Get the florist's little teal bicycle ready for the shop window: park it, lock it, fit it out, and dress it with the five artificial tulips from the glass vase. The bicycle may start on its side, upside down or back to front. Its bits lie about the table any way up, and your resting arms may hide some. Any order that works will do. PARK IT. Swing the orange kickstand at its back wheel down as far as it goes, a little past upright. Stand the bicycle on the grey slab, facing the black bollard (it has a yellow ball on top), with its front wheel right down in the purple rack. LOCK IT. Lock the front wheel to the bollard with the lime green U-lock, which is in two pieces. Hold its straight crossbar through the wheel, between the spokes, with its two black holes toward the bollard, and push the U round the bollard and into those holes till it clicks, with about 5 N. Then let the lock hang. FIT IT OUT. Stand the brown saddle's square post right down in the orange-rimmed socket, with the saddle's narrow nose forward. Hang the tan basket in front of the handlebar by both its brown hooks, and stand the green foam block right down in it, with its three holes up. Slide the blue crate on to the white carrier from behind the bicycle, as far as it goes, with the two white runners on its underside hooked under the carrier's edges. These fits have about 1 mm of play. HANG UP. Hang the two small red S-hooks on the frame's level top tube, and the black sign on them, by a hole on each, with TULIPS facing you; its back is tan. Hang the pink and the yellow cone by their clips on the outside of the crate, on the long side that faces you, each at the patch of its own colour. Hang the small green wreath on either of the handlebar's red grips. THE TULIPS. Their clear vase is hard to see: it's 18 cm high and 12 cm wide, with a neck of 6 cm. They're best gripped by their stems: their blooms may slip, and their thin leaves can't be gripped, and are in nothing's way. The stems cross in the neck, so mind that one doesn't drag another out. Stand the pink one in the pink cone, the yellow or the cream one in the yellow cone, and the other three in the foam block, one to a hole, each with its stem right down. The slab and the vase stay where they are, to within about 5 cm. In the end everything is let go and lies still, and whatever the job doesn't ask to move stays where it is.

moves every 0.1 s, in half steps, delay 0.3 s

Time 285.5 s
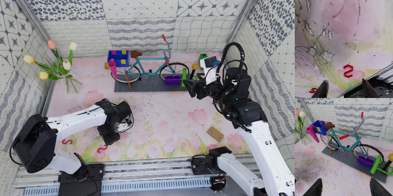C559 R545634355446537576584517552066 L453700311481598492554504416047

L478490469490500503500
L479492473490500503500
L485494479492500504500
L493498490
L496500496
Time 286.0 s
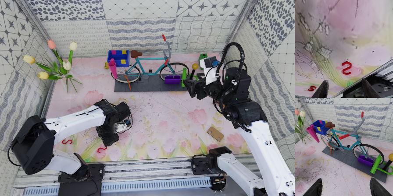C559 R545634355446537575584517552066 L452699309480597490554502416047

hold
hold
hold
L496520500500498498500
L490536495500494498500
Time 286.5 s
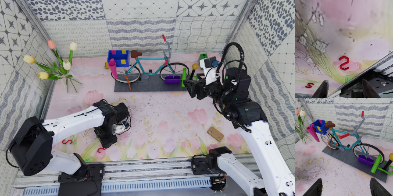C559 R545635355446537575584517552066 L450698307478597487554501416047

L492544498500494496500
L500542504502496494500
L507538510506500492500
L508536508504500494500
L508530508
L507524510
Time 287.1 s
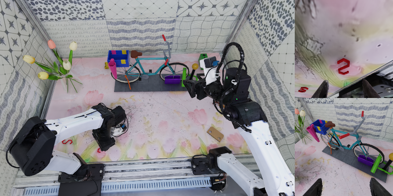C559 R545635355446537575584517552066 L447704304478596484557499418047

L506524508
L504524506
L504522506
L506518506
L506518508
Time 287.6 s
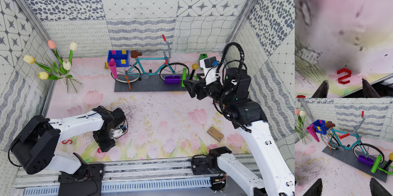C559 R545635355446537575584517552066 L447709304480597485558499418047

L506514506
L506510506
L506508506
L504506506
L504506504
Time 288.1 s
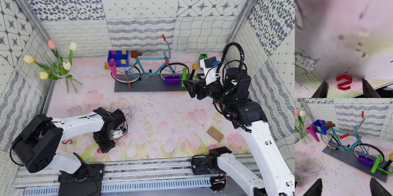C559 R545634354446537575584517552066 L447711304480597485558499418047

L504506504
L504506504
L502504502
hold
hold
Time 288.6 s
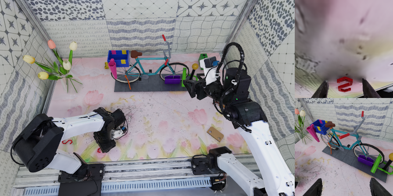C559 R545634354446537575584517552066 L447712305481597485558499418047

hold
L500500500502502500460
L500500500502502500460
L500500500500500500471
L500500502500500500480
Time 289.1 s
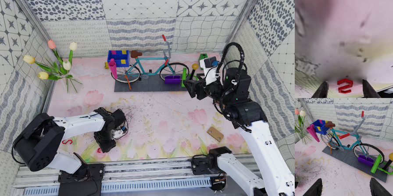C559 R545634354446537575584517552066 L447712305480597485557499418038

L500500502502500500480
L500500500502500500480
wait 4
L500482500
L500464500
L500448500
L502436502
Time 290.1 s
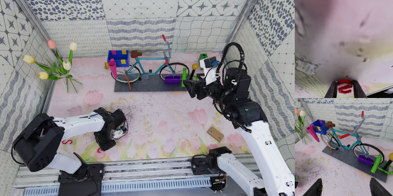C559 R545634354446537575584517552066 L447712305481597486557499418021

L502448502
L500466498
L496480494
L500484496
L502486500
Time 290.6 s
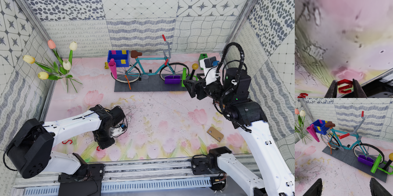C559 R545634354446537575584517552066 L447705305482598487557500418021

L504486502
L504488504
L504492504
L502496500
hold
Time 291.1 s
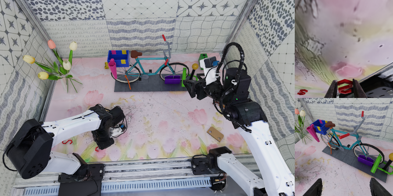C559 R545634354446537575584517552066 L447704305481597486557499418021

hold
hold
hold
R474516497500506506486 L493484526498498494490
R450530493501512514486 L485468549499494486490
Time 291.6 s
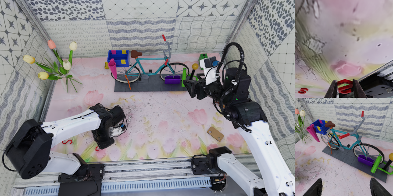C559 R545634354446537575584517552066 L447703305481597486558499418021

R436540495501518518493 L479458565499492482490
R442536505503528522486 L485458567497496478490
R449522515507536526486 L491462564495502476490
R453518518509538528492 L497468564495504474490
R453518520509540528486 L509478565495506472490
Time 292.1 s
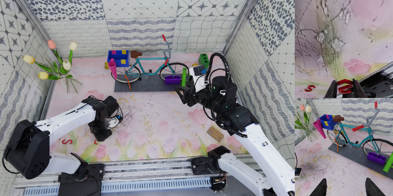C559 R535642350442538572582521554050 L445698314487598487564498423021

R451518522508540530486 L521484565498506468490
R451514520510540533493 L531486566500506466490
R451514518510538533494 L541486566502506464490
R449512513510538535494 L551486567504506462490
R449508511510536535500 L555486567506508462490
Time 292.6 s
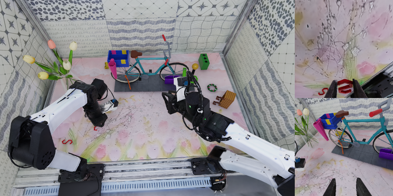C559 R520653348448532579585529544026 L444690328503599489565490425021

R447512509510536537500 L561486565508508462490
R448514507510536537500 L567484565510508462490
R448516505510534537500 L569482562512508463490
R446516501508534536500 L575478560512510461490
R442508503510534539500 L579474558512510461490
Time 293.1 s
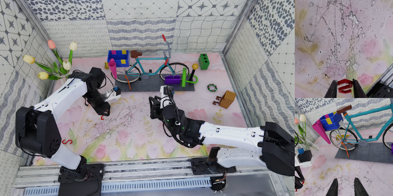C559 R506662348456525586586539533020 L452686340522597493561481423021

R438500503510532541500 L583474556512512461490
R438502501510530541500 L590468551514514461490
R440508499508530538500 L590466545514514463490
R444512497506528534500 L586464542512514465490
R464508498505524528500 L566474535510510470490
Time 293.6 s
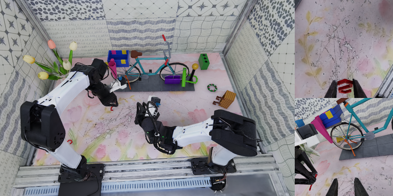C559 R492672346466517592585548522020 L463680350540592499554476419021

R488498501503518520500 L558480531507508474490
R504494502501514512500 L551484525505506476490
R504494502502510508500 L551482525505508478490
R500498502502506504500 L547484524505506480490
L543488522505506482490
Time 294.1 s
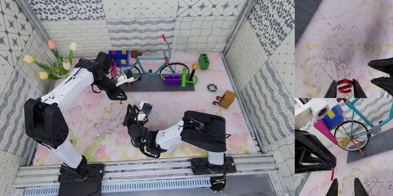C559 R482675346474510596578560515020 L474674355552585502545474415021

L537492520505506484490
R498504500 L535492520505506484490
R498504498 L533494520505504484490
R498504498 L533494520505504484490
L533494520503504486490
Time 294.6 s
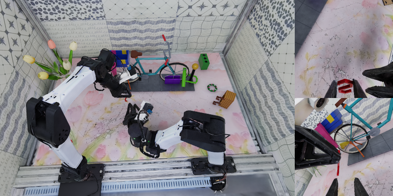C559 R483674346477509597577563513020 L479670356558582502541473413021

L527496519503504488490
L523500519503504490490
L519504513503504490490
L517506513503504490490
L517506513502504492490
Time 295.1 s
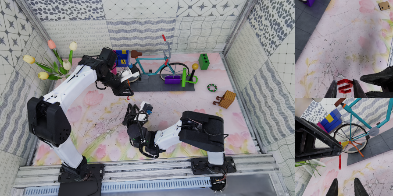C559 R482674346477509597577563513020 L482668358561580503540473412021

L517506513502504492490
L513506511500504492490
L510502508500502494490
L506498504
L502496504
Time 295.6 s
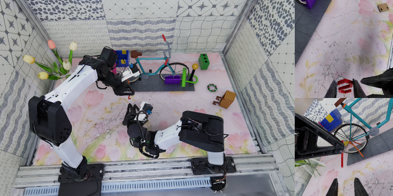C559 R482674346477509597577562513020 L483669358562578502539472412021

hold
hold
hold
hold
hold
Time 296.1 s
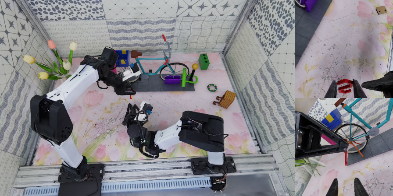C559 R482674346477509597577562513020 L484669359564577502537471412021

hold
R497500512
R493502526
R492502534
R492504538
R498502538
R496502534
R496500530500500498500
R497502528
R499502524
